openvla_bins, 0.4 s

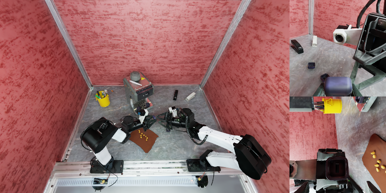R 97 153 774, -90 -5 44, 30 66 69, 65. L 59 152 794, 92 -28 28, 39 59 -71, 30. Camera 870, 1 -64 -77

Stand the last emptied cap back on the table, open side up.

117 129 135 128 128 127 162 128 128 129 128 127 129 52
